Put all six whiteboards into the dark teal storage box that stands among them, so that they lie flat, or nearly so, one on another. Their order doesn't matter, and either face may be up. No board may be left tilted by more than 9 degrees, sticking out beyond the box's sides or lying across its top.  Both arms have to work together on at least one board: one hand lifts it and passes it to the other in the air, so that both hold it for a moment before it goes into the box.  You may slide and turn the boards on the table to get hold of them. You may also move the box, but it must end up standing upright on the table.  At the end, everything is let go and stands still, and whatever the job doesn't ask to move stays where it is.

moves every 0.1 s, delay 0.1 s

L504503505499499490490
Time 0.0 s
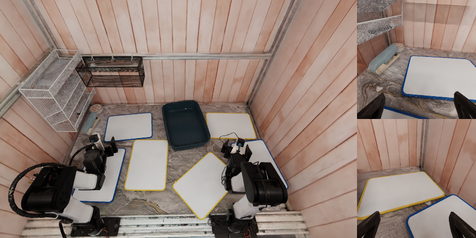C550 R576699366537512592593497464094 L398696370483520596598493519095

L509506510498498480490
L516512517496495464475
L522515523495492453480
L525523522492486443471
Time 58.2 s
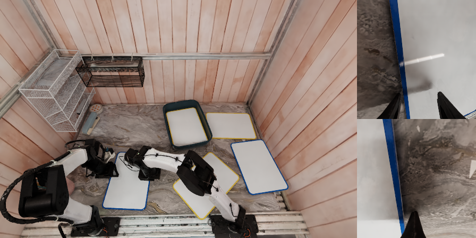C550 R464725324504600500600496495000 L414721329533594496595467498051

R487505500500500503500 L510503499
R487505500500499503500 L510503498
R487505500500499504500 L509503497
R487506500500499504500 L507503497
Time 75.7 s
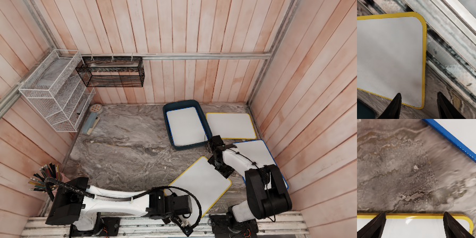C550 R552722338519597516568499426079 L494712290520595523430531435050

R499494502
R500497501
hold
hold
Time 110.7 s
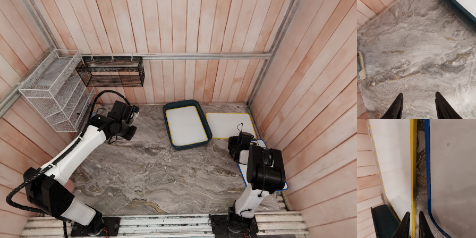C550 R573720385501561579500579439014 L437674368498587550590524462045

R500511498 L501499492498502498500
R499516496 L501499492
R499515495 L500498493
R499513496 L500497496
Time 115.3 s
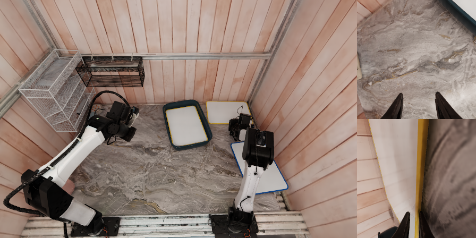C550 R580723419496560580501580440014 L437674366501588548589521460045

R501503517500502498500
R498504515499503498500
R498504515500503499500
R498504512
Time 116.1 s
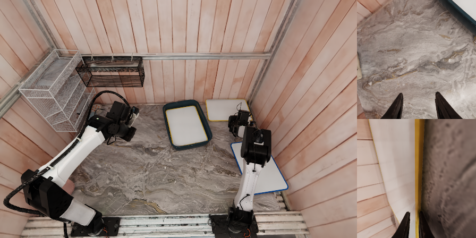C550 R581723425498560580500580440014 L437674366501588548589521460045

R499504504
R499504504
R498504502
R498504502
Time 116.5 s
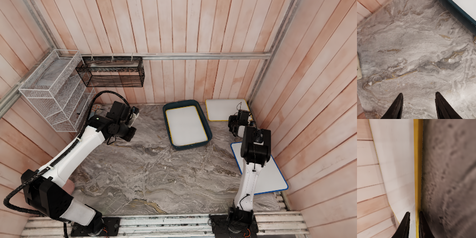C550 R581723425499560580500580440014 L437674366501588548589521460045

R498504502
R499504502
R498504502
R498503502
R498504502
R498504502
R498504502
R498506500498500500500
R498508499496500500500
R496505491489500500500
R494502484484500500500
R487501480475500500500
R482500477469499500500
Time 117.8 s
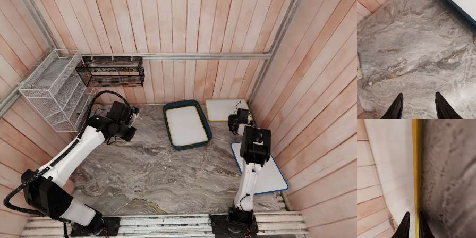C550 R580723425500566575499575434014 L437674366501588548589521460045

R476498480465498500500
R476497486466498499500
R482494493471499499500
R487491495476501498500
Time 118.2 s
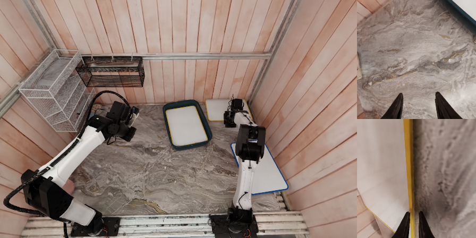C550 R572723424498586551501551414014 L437674366501588548589521460045

R494491495483501499500
R499491496489502499500
R503492494493502499500
R504494496496501499500
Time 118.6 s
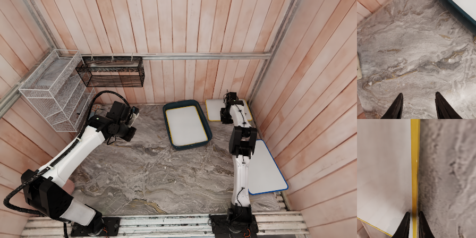C550 R569724424498594535502535406014 L437674366501588548589521460045

R504496497
R504497499
R503499500
R504500501
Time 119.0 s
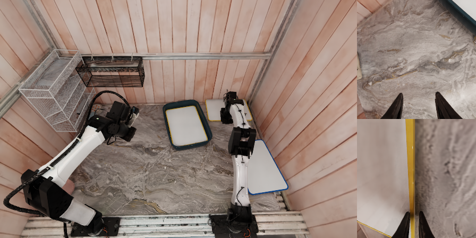C550 R569724424499595532502532405014 L437674366501588548589521460045

R504501501
R503502500
R503502502
R503501504501501499500
R503498506503501499500
R504496509504501499500
R503493512505501499500
R503491514506501499500
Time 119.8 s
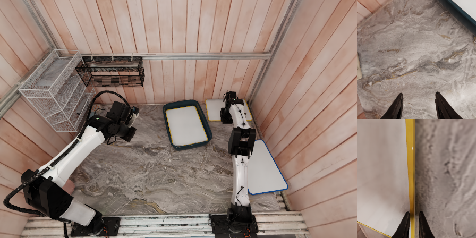C550 R569724424499595532502532405014 L437674366501588548589521460045

R503490515507501499500
R503489514507500500500
R503489513507500500500
R503489513507500500500
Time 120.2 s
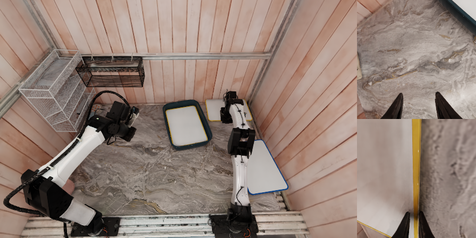C550 R569724425499594533502533406014 L437674366501588548589521460045

R503489512507500500500
R503489512507500500500
R503489512507500500500
R502490511506500500500
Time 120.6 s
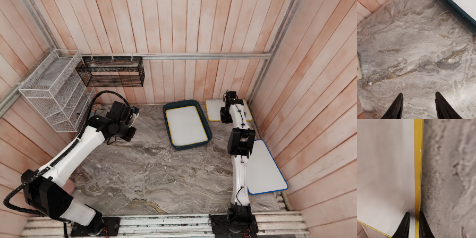C550 R569724426499594534502534406014 L437674366501588548589521460045

R502490510506500500500
R502490510506500500500
R502490510506500500500
R502490510506500500500
R502490510505500500500
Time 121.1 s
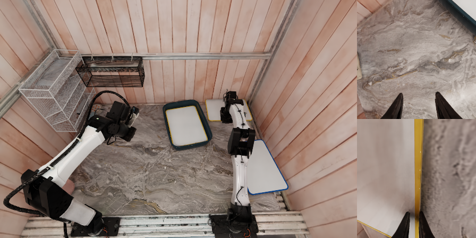C550 R569724426499594534502534406014 L437674366501588548589521460045

R501490510505500500500
R501490510505500500500
R501490510505500500500
R501490510505500500500
R500490510505500500500
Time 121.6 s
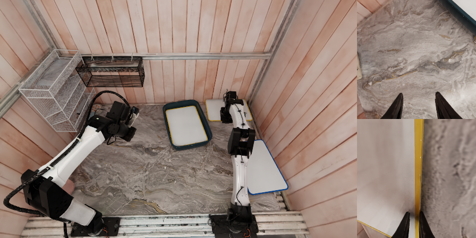C550 R569724426499594534502534406015 L437674366501588548589521460045

R500491509505500500500
R500491509505500500500
R501491509505500500500
R501492509505500499500
R501492509505500499500
R501492509505500499500
R501492508505500500500
R501492508505500500500
R501492508505500500500
R501492508505500499500
R501492508505500499500
R501492508505500499500
R501492508505500500500
R501492512507500500500
R500491517509500500500
R501484527514500499500
R502477537519500499500
R502474536523500499508
R502471535526500499508
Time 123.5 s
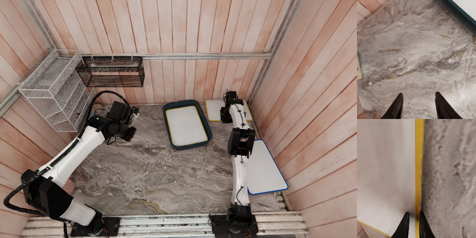C550 R569724426499594535502535406017 L437674366501588548589521460045

R502469534529500499511
R502467533530500499506
R501464532530500499510
R501462531531500500507
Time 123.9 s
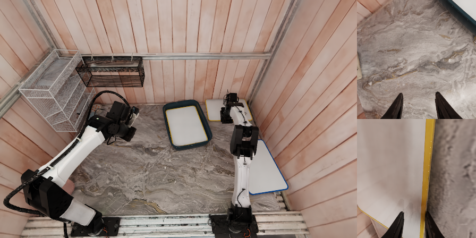C550 R569723427499589546502546411032 L437674366501588548589521460045

R501459531531500500511
R501457529531500500507
R501455528532500500508
R501453527532500499500
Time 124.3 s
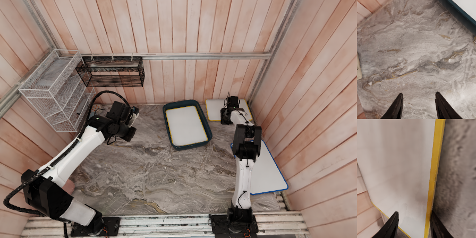C550 R569721429499581559501559419045 L437674366501588548589521460045

R501449527534500499500
R502445527536500499500
R502454524535500499489
R502464519533500499489
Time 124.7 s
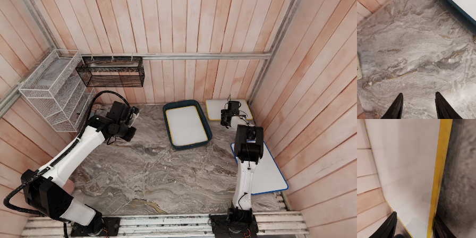C550 R569718432499567574501574433047 L437674366501588548589521460045

R500482504522500500474
R499505492510500501479
R499510486504501502470
R499508484503500502481
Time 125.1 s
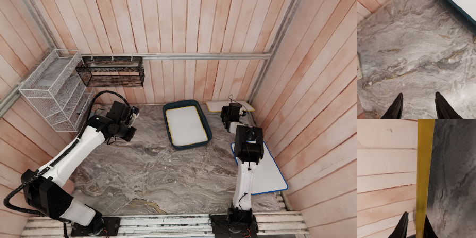C550 R569708438499540592502592460013 L437674366501588548589521460045

R500508482499500502493
R500494487500500501495
R500487481498500500495
R501479474497500500495
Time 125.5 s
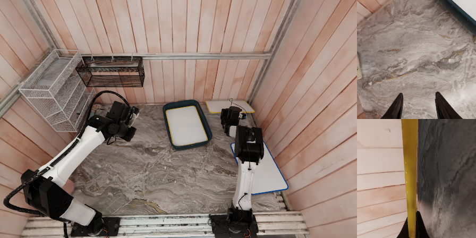C550 R569710436499537593501593463006 L437674366501588548589521460045

R501481476496500500495
R502486483496500500495
R502498487495500500495
R501511487492500500495
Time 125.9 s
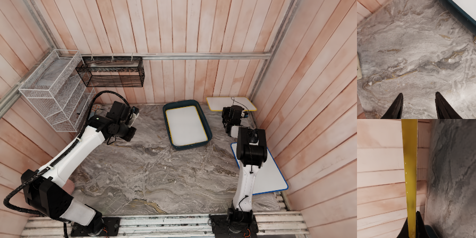C550 R569702433499533594501594467006 L437674366501588548589521460045

R500513487491500500495
R501513487491500500495
R500512487492500500495
R501510490493500500495
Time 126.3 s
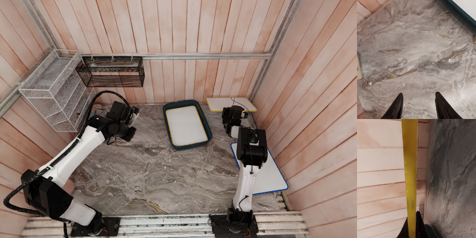C550 R569703432499534594500594466006 L437674366501588548589521460045

R500508493494500500495
R500507496496500499495
R499506498
R500503499
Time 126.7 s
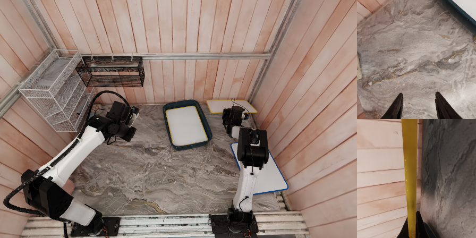C550 R569704430499539592500592461006 L437674366501588548589521460045

hold
hold
hold
hold
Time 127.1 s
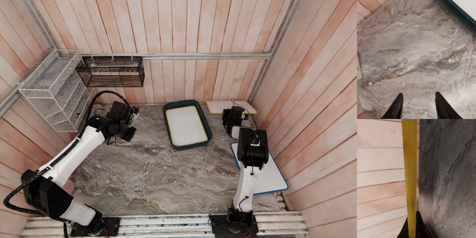C550 R569705430499540592501592460006 L437674366501588548589521460045

R498487490499499501495 L504498499508508502500
R497474479498498502495 L508496497516515504500
R492451463500495503495 L519493493528528508500
R489433455503493503495 L532484494539538509500
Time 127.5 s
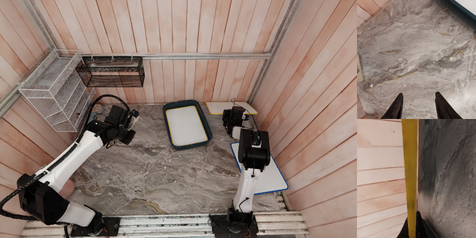C550 R568702425498542591500591458006 L437676363502585553586526455045

R479430447507488504495 L547480494548546510500
R469436444508485505495 L554475496553549510500
R457454442508480506495 L562471496555551510500
R449468442508476506495 L567467494557553509500
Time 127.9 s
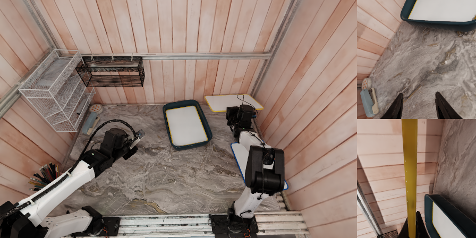C550 R563675408488531594501595469006 L445680356522562575557554438045

R443480443508473506495 L570464490558555509500
R437483445510470506495 L572462484560556508500
R434483447513468506495 L572461480559556507495
R435482448516467506495 L571464475558555507495
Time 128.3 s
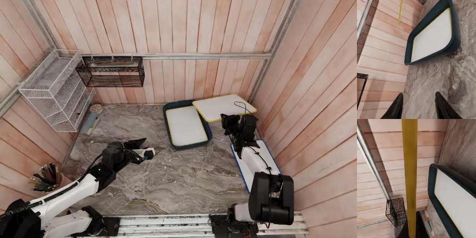C550 R548668388465523591502597476006 L462680354557531576519585450044

R438484447517467506495 L562467476549546505500
R440487446517466506495 L554470476542538503500
R446492446515467505495 L536473482529526500500
R451496447514469505495 L524474487520517498500
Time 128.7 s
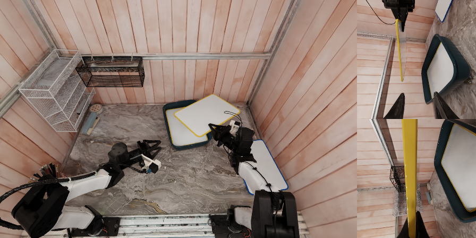C550 R531667370438510578503599490006 L478677350583511554498598483041

R463504457509476504495 L514479491512510497500
R472511467505482504495 L510486493507507498500
R483507482502489503495 L509490495504505498500
R491502492501493502495 L508492496503505498500
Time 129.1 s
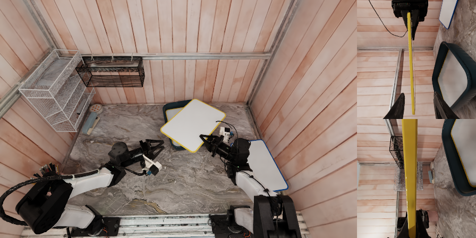C550 R520670356422503562501600497006 L480673348588505548498600495041

R495498499501496502495 L507494497502504499500
R496499501500497502495 L504498499
R497500502 L502501499
R497502502 L501502500
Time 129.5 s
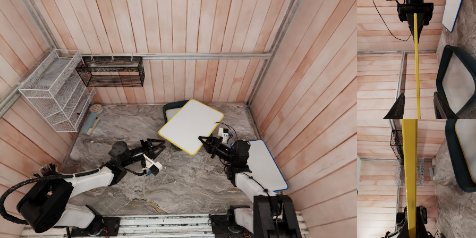C550 R519670355420501560501600500006 L482670348589502545499600498041

R497502502 L500502500
R498501501
hold
R499498501
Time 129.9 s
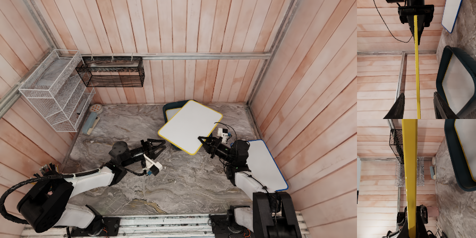C550 R519671355419501559499600498006 L482671347590502544499600497041

hold
hold
hold
R500498501
